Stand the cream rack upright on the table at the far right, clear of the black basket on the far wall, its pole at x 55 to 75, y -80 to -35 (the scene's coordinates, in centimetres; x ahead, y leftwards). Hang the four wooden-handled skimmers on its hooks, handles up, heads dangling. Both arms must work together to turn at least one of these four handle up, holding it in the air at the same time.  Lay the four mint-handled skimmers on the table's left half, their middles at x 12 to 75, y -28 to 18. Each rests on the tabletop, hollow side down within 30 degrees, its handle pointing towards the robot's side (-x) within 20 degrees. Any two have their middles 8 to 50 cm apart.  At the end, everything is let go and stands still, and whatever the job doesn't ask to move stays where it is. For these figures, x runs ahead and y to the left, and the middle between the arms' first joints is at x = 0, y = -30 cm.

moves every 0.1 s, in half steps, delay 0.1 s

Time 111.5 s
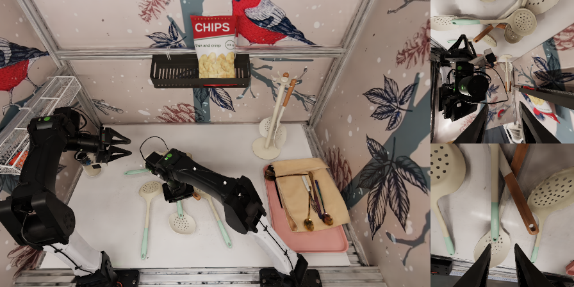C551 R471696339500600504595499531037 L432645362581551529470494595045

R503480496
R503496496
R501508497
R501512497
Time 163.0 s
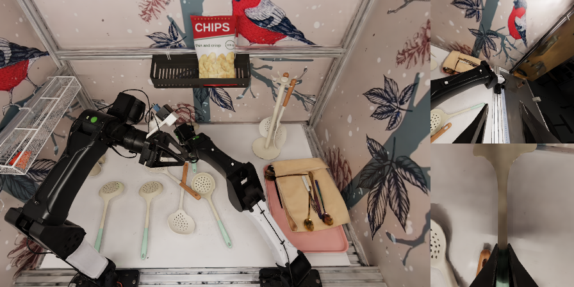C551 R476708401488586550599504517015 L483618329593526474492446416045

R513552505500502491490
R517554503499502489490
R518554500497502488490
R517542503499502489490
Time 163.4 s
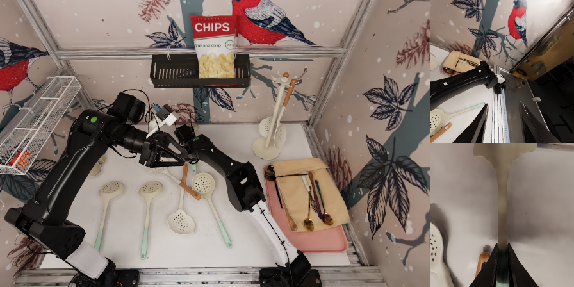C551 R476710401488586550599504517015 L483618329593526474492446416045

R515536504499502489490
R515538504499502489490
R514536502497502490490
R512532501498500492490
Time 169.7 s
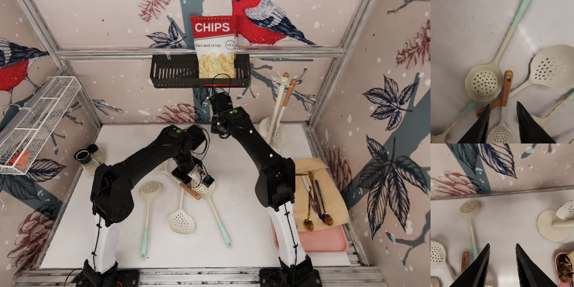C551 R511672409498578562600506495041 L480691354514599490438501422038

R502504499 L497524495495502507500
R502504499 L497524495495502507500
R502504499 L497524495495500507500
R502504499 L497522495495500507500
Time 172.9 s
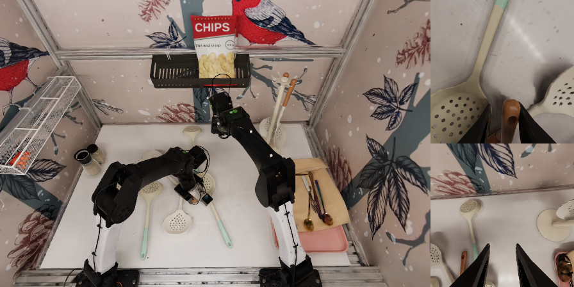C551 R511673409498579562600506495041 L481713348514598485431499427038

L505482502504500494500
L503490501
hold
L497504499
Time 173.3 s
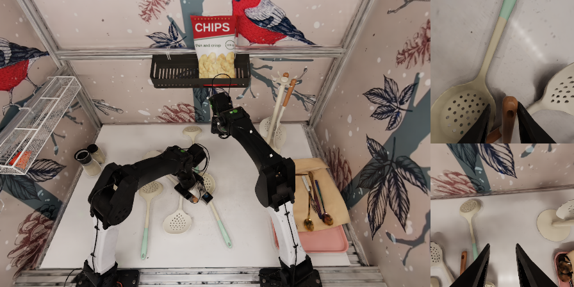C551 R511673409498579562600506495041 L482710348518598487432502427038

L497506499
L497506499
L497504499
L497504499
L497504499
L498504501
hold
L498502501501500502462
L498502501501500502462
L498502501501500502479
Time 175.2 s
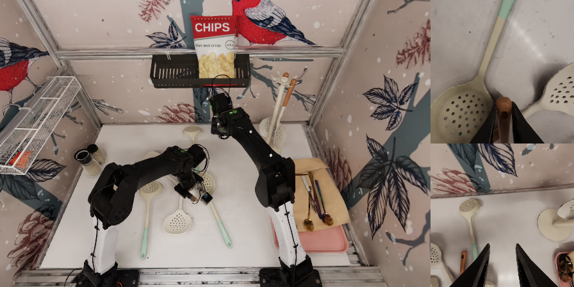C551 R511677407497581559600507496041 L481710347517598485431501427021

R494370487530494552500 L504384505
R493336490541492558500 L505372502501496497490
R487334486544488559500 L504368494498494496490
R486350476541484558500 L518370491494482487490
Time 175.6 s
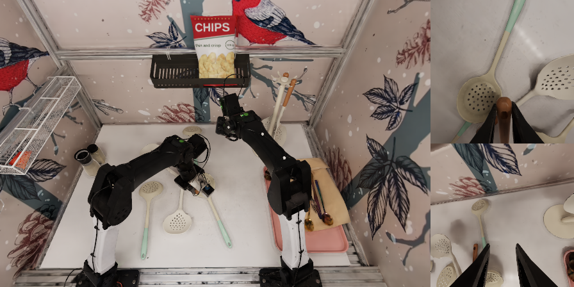C551 R513664403479573565596529499041 L484694350519597488431504427021

R485362469540482556500 L530378488490470478490
R487366460540480554500 L539388484482462473490
R490362452541478553500 L546392485481458469490
R492356442545476552500 L552388488479458466490
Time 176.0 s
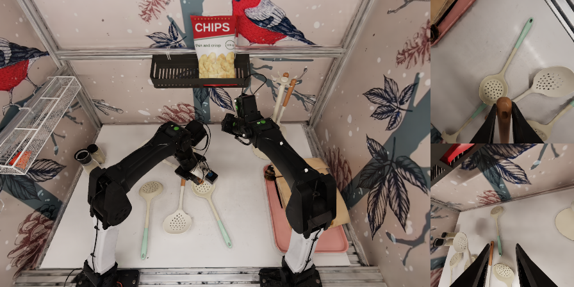C551 R514654397463560571588547507041 L488680351529595488440509420021

R494356432546474549500 L553390490476458465490
R495364425546472544505 L551396491475462466490
R496374422544470541505 L550410489471466467490
R496392436541474534500 L541440489470472475490
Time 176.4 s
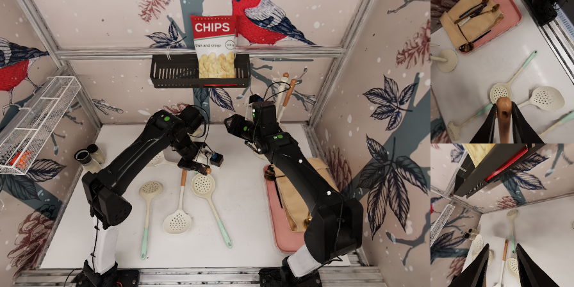C551 R515642387446540574575562522045 L496662350548587490457514411021

R496402431539474530500 L539450488468474475490
R496410422540474527500 L538448491468476475490
R499418420536474525500 L539442492473478475490
R500416413541474525500 L539438492472480474490
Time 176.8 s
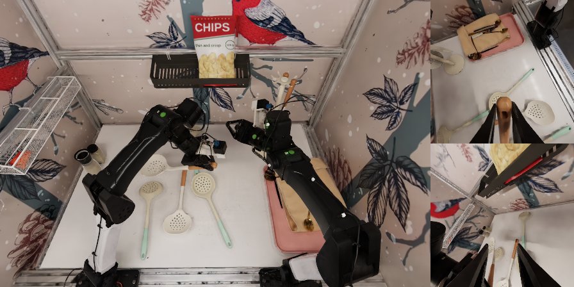C551 R516635375433523571563569537046 L502653349561579488471508405021

R502416408543472524500 L534440488470482475490
R501428406541472520500 L532444489468482475490
R501434402540472518500 L531446487467484474490
R502440399541472516500 L531446485467486474490
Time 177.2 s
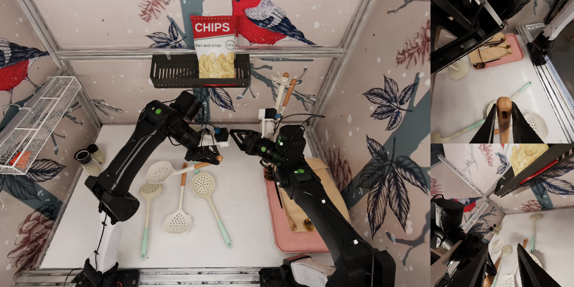C551 R517630363425507565551568552046 L506644348570570485479500402021

R502448394540472514500 L531442487468488471490
R501456393541472511500 L531434487470488470490
R501464393541472511500 L531428487471490467490
R503474392540472509500 L529424486471492467490
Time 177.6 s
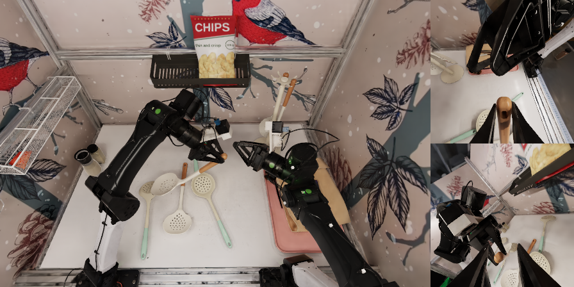C551 R518629349418495556541564565046 L510640346577560479485486402021

R501482393538472506500 L524418480473494467490
R501486395539472503500 L517412476476496465490
R500488402537474502500 L512414474480498468490
R500488422531480500500 L511416477485500469490
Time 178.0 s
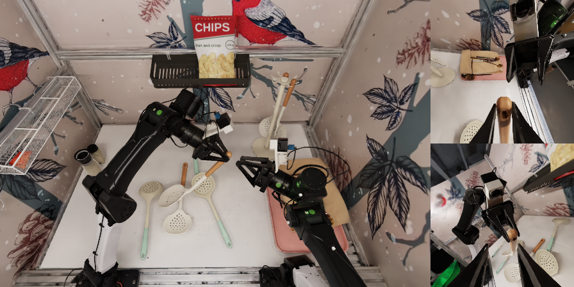C551 R519631336412487546532557576046 L512637344582551475487473405021

R499484447525486501500 L510414475483502468490
R498480468518490500500 L506422471478504468490
R499482480513494500500 L505424469476504469490
R500484487511496499500 L501428475487504473490
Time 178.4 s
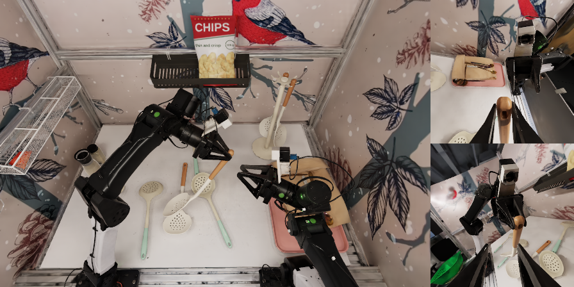C551 R519631329409483539526550582046 L514632341587539469486461409021

R501484488509498500500 L500426478491506473490
R499486489509498500500 L499432479492506475490
R500486491507500501500 L495438476490508478490
R501488493507500501500 L494440474490508480490
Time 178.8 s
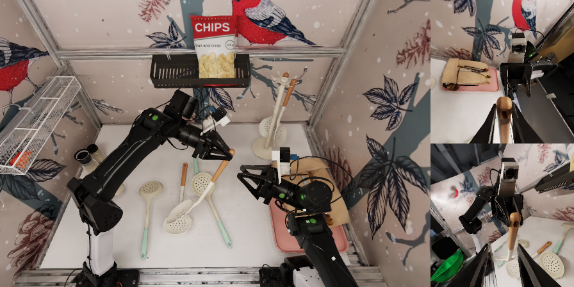C551 R519631329409482538525549584046 L514628339589531466482455413021

R502490495 L492438475492508479490
R501494497 L491440473490508480490
L491442478496506482490
L494446483500506482490
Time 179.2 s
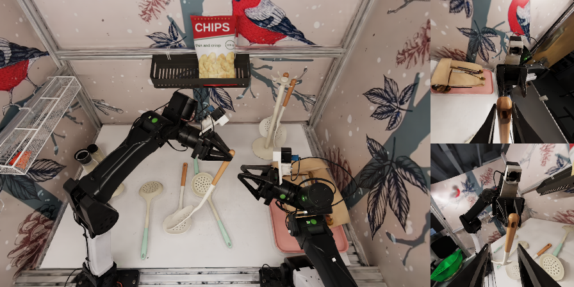C551 R519629328409481537525547585046 L514626337589525462479450416021

L494452487504504485490
L494456487505504487490
L492458488506504488490
L491458486506504488490
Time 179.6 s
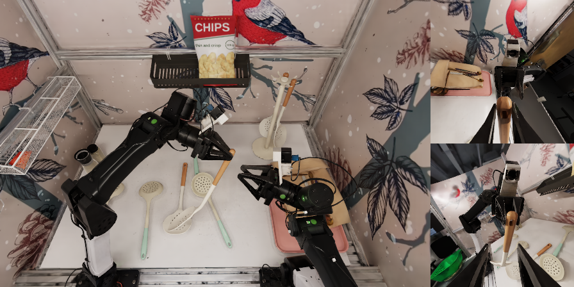C551 R519629328409481537525547585046 L514625337590523462477450417021

L492462488505504491490
L494468492505502491490
L496480497
L498492501
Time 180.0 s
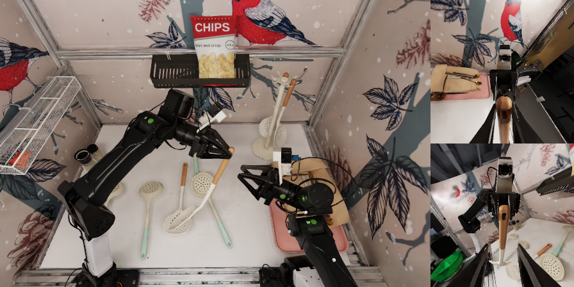C551 R519629328409481537525547585046 L513619335590519461473453416021

L500502504
L503510505
L503512505
L503510505
L503512505
L503510505
L502510504
L504510503
L504510503
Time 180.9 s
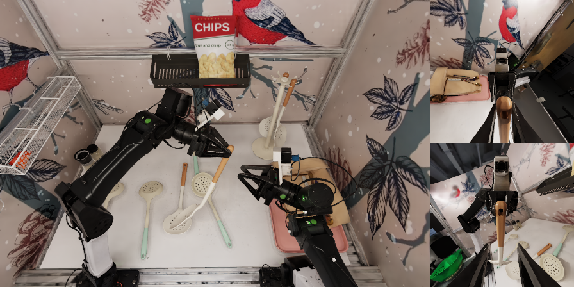C551 R519629328409481537525547585046 L513619335590519461473453416021

L502508504
L502504504
L504504503
L504504503
L502504504
L502504504
R475496508497502504500 L502504504
R455494513496502506500 L502504504
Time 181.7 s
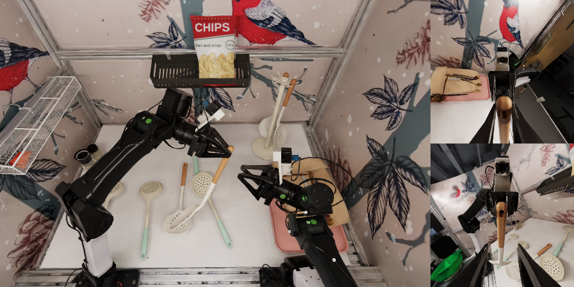C551 R519629328410481538525547584046 L513619335590519461473453416021

R442492519496502506500 L502504504
R453496527497508504500 L502504504
R475502530496512502500 L501504502
R481500525501512502496
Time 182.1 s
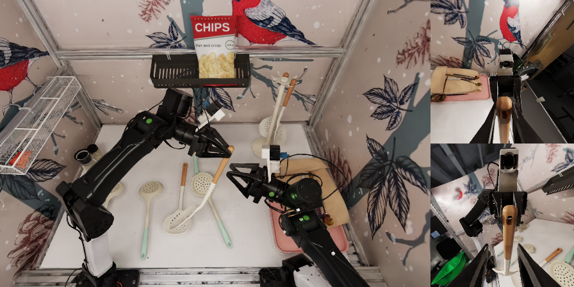C551 R510628330409480537522551583046 L513620335590519461474452416021

R482496518503508501500
R477494516503506501500
R477494513
R481494511
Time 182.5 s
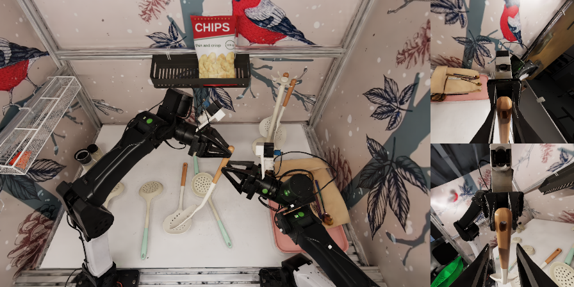C551 R507628332410479539524552582042 L513620335590519461474452416021

R481494511
R481494511
R482496509
R488498503
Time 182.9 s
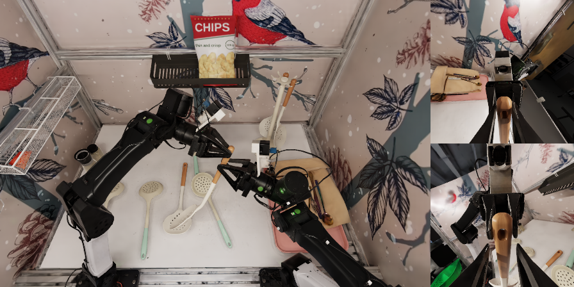C551 R505627333411479540525552582042 L513620335590519461474452416021

R492498502
R494498501
R493498499
R493498499
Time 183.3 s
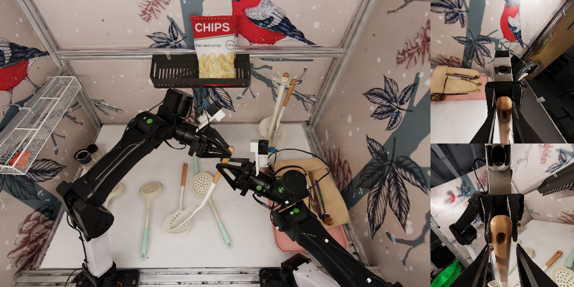C551 R505627334411480541526552581042 L513620335590519461474452416021

R494498496506498499500
R495496498
R497494499
R498494496
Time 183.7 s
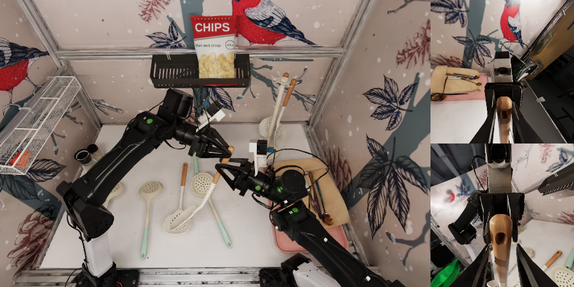C551 R504628334411480541526551582042 L513620335590519461474452416021

R500494496
R500496496
hold
hold
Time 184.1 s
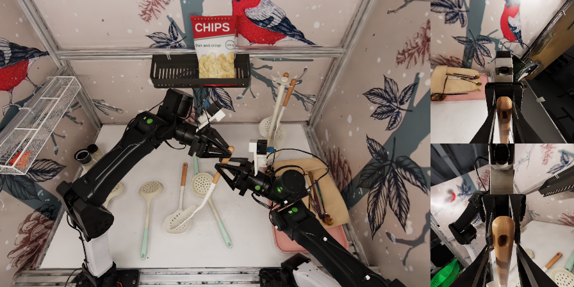C551 R504627334411479540526550583042 L513620335590519461474452416021

hold
hold
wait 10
R501502502498500501460
R501502502498500501460
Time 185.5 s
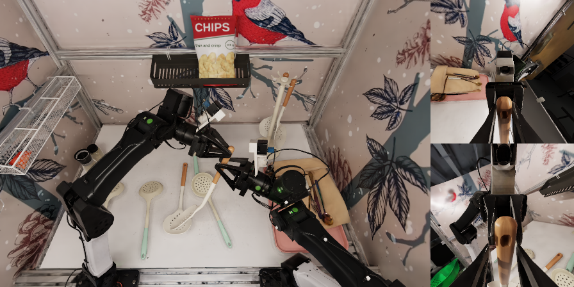C551 R504627334411479540526550583021 L513620335590519460473452416021

R500500500500500500479
R500500500500500500481
R500500500500500500481
R500500500500500500481
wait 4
L501500502501498502526
L501500502501498502526
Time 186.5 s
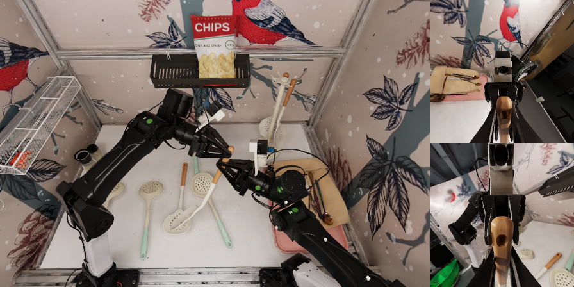C551 R504627334411479540526550583019 L513620335590519460473452416022

L501500502501498502521
L499496498
L499494494
L499494494
